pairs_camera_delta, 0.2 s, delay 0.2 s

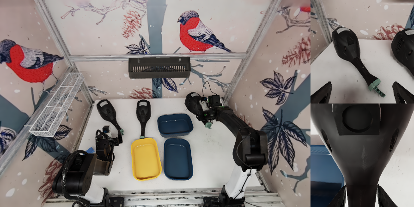R 309 87 954, -16 18 97, 98 -8 18, 45. L -275 179 886, -10 -58 81, 99 -7 7, 91. Camera 896, 0 -67 -74

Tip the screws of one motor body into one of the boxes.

R: position x=+5 y=-71 z=-18 rotation rx=+17.1 ry=+8.8 rz=+6.9 grip=-45 | L: position x=+0 y=+0 z=+0
